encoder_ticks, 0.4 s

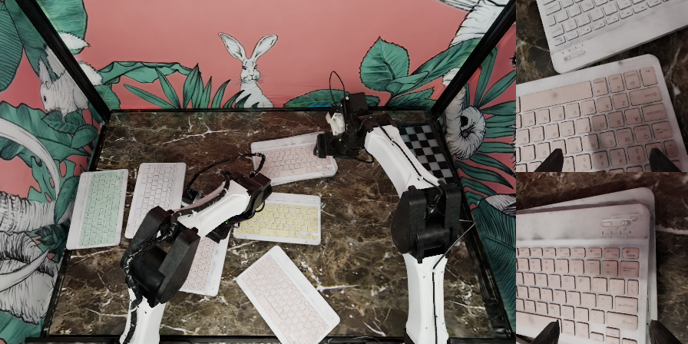R joints 12 138 122 -53 -15 8, 534 -158 71, 28 31 -91, 12 -95 -28, 66. L joints -34 125 88 -72 -33 -109, 323 184 47, 8 59 -80, 94 -32 -14, 66. Camera 38 31 865, 48 2 -88, 0 -100 -2
2179,3621,3435,1441,1878,2142,66,1663,3465,3053,1223,1677,812,66

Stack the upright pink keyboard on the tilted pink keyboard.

2244,3496,3243,1568,1855,2100,66,1661,3379,2947,1309,1712,812,66
